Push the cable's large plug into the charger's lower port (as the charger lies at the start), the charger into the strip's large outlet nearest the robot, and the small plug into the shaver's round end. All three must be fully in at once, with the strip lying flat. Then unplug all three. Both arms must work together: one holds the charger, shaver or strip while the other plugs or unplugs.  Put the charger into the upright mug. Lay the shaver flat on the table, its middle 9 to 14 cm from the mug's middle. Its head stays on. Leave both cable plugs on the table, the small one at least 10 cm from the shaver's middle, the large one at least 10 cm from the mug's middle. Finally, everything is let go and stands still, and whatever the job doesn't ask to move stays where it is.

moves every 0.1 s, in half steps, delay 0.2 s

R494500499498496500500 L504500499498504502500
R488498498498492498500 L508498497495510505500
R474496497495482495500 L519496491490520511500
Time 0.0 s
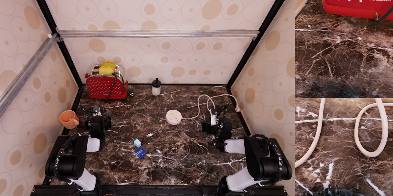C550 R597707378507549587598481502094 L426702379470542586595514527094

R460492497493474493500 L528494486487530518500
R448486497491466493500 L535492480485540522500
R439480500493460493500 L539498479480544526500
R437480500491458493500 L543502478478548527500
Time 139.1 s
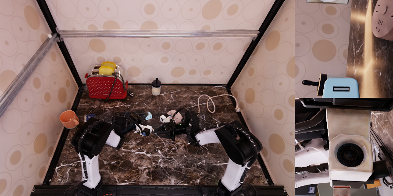C550 R509683343401504484507597479013 L501694378578513562507596472027

R506498485 L497496504
R508498487 L498496502
R508500489 L500496500
R506498489 L500496500
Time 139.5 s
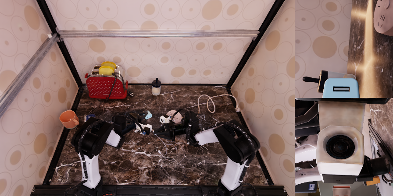C550 R509683343401504483508597477013 L501694379576513563507596472027

R506498489 L502496500
R505498491 L502496500
R503500494 L500496498
R501502496 L500496498
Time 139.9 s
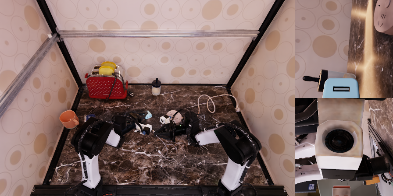C550 R510683342401505483508597478013 L501694379576513563507596472027

hold
hold
hold
hold
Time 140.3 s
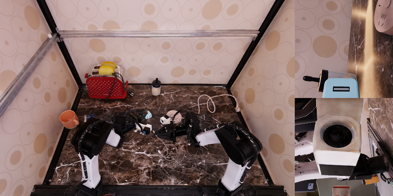C550 R510683341402505483509597478013 L501694379576513563507596472027

L486496500496496501490
L472496500492494503490
R497502504503498496490 L443494500483488508490
R495506505507498493490 L424502498472484512490
R495504507507498493490 L435516491470488512490
R488506515516494488490 L433530487466488516490
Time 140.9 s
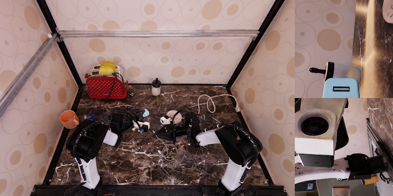C550 R510684341402507483510597478013 L493689381572515568508595470027

R483514518521492483490 L430544482459490519490
R481516518521492481490 L432544483459490519490
R482528512521490477490 L427532484461490517490
R485536510522488473490 L429526486459490517490
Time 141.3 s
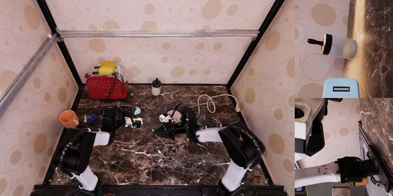C550 R508684344403514482516598489013 L480688381563528572507591459027

R485536510520490472490 L435524487462492515490
R485542510520488470490 L431520485462492515490
R487556508519488466490 L430522480460492515490
R487558508514490468490 L436524479462492513490
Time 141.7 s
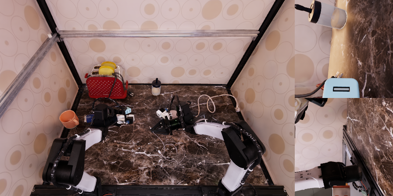C550 R505684347405526481526596504013 L468687382554542573505585447027

R489558509516490468490 L434520479462492513490
R489556509519488466490 L430518478460492513490
R486550512516488470490 L432516481464492513490
R486548514518488468490 L428516480462490513490
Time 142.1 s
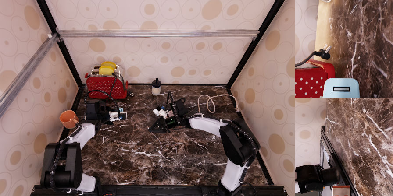C550 R503689350411541481539591517013 L456687382545556569506576435027

R488550513518490468490 L429524476458490514490
R488548511516490470490 L434528477458490513490
R488550513518490468490 L430530478458488513490
R486550516520490468490 L427534474454488512490
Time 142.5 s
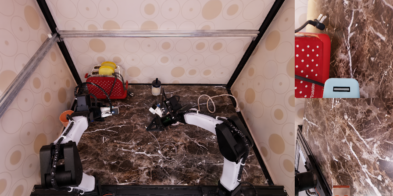C550 R500692352418555483548582530013 L442683383535567566507568427027

R488548517518490470490 L432532477458490511490
R488548517518490468490 L429528476458488511490
R487548518521490466490 L427526472456488510490
R490546517518490470490 L435524475458490509490
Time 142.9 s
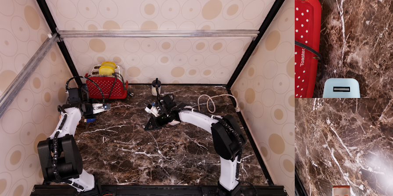C550 R497695355426566487556571542013 L430683383524578558510558419027

R490548517518490468490 L429524474456488510490
R491550519521490466490 L429526470454488510490
R490548517518492468490 L435526471457490508490
R490548517520492468490 L431526471455488508490
